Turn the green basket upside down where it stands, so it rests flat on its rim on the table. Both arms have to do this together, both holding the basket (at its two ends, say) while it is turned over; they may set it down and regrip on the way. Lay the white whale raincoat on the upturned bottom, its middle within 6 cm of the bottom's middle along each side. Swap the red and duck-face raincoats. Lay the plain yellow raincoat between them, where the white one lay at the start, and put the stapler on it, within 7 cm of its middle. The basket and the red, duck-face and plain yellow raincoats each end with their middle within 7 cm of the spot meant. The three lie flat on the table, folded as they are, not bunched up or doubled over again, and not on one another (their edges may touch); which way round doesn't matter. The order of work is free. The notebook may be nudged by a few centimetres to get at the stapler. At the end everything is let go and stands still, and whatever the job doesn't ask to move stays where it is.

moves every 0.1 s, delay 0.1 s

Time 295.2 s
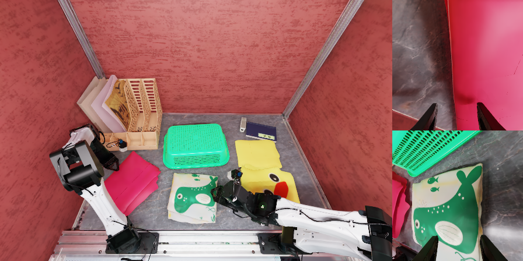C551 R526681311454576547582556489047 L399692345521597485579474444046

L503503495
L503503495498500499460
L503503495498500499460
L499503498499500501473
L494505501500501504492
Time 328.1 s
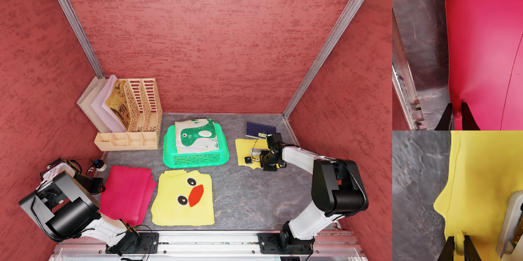C551 R593698354501597525503475597009 L394691317513598514599487494009

R501501498499500500492 L496505499499500502492
R500496495 L498501498
R500491492499502500492 L499497498
R500486480500504500492 L500496497
R501481468500507500492 L500494498499500503492
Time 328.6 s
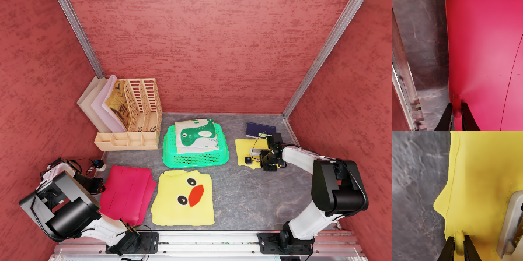C551 R593698353501597525504475597009 L394691317513598514599487494009

R501480450501512499492 L500494498499500503492
R500481441503517499492 L500495498499500503492
R495488436503526498492 L500495498499500503492
R491492437502533498492 L500495498499500503492
R485495446502543498492 L500495498499500503492
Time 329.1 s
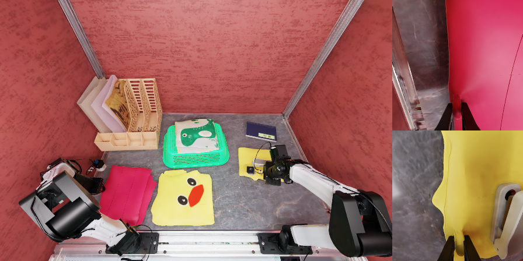C551 R590694331506596527520472594009 L394691317513598514599487494009

R483495453502551497492 L500495498499500503492
R478495461503556497492 L499495498
R476494465504559496492 L499495499
R467493473505559495492 L499496500
R458491480506559494492 L500496502
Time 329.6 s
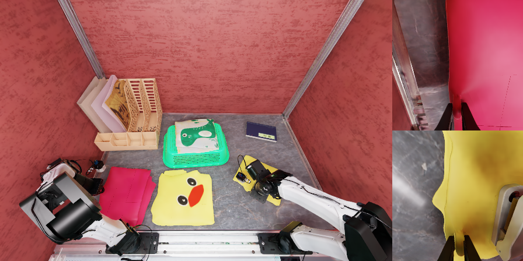C551 R577695317519596521558472577009 L394691315511599511599490495009

R446490487507557494492 L501497504
R439489491508555494492 L501497504
R436489496508552494492 L501498504
R437490497507549494492 L500498503
R445491498505543494492 L500498503
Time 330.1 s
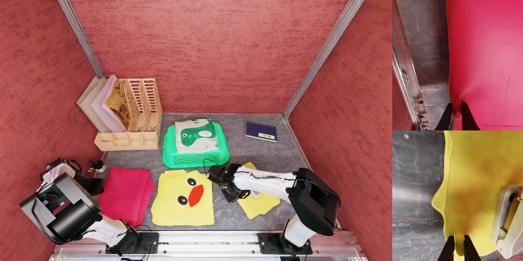C551 R548696314536593508589463528009 L394691315510599511599491495009

R452492498504537494492 L500498503
R468492497502527495492 L500498503
R480492497501520495492 L500498503
R494491496501512495492 L500498503
R500491495500507495492 L500498503
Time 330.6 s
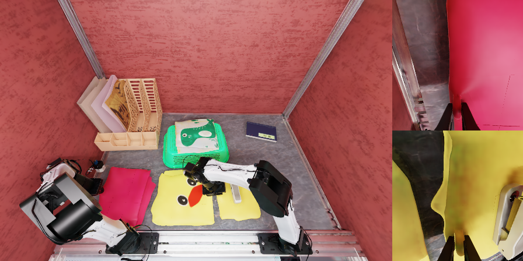C551 R532697316539592499592461499009 L394691315510599511599491495009

R503491495500504496492 L500498503
R504491495500503497492 L500499502
R504491496500502497492 L500499502
R504491496500502497492 L500499502
R504491497500501497492 L500499502
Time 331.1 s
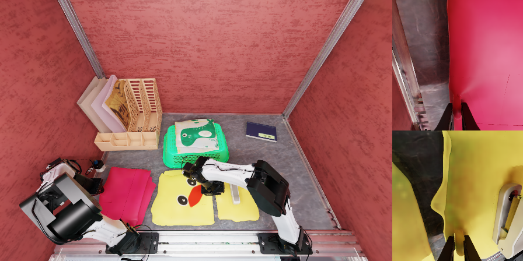C551 R531696315540592498591460495009 L394690315510599511599490495009

R504493497
R504495498
R504497499
R502498500
R501498501
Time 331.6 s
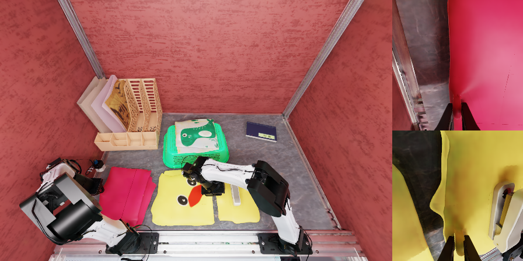C551 R532695314542591496590458495009 L394690315510599512599490495009

R501499502
R500499502
R500499502
R500499502
R500499502
R500499502
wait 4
R500499501500500500539
R500499501500500500539
R499499501500500500528
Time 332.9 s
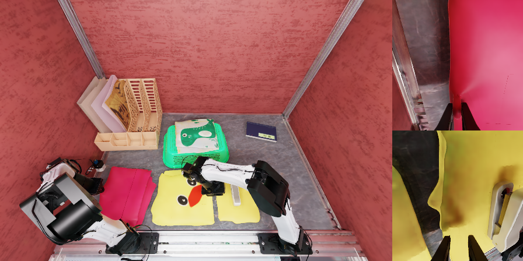C551 R533695314543590496590457495046 L394690316511599512599490495009

R498500501
R498500501
R498500501
R497497502
R496493502
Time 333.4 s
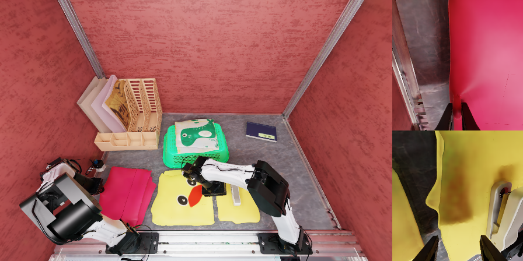C551 R532695314543590496590457495046 L394690316511599512599490495009

R491482501501500502500
R488472499501500502500
R472470498504501509500
R457471496506501515500
R438480493509502524500
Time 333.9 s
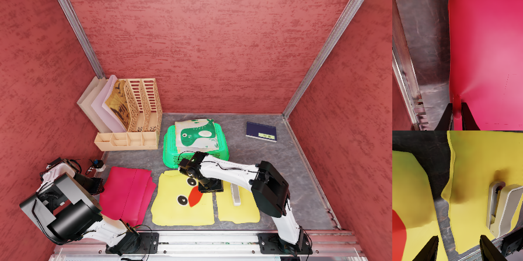C551 R524686316536593502593464494046 L394690316510599512599490495009

R424488493510504531500
R412495494510505537500
R403497498510505541500
R397496500509504545500
R393492502508503547500
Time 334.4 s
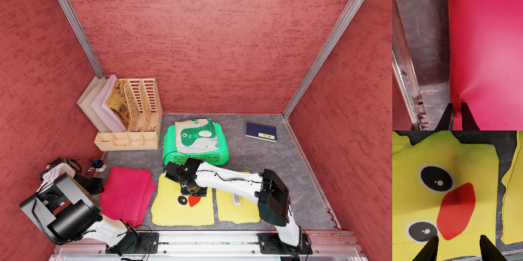C551 R501684313506599512599495491046 L394690316510599512599490495009

R391490501506501548500
R391490501505500549500
R391492499503498548500
R391495499502496548500
R403506499501495542500
